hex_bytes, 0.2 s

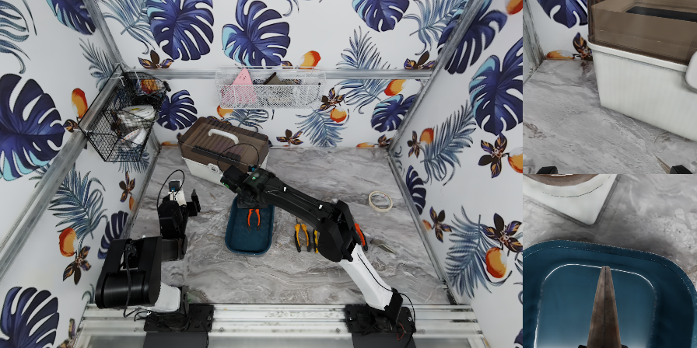R -22 768 492, 3 90 44, 100 -3 0, 18. L -275 749 514, -9 23 97, 100 0 9, 63. Camera 882, 0 78 63, 100 -1 0

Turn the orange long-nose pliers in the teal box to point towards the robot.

7FC7FD7FC8407F7793FFF80080080080080080050E
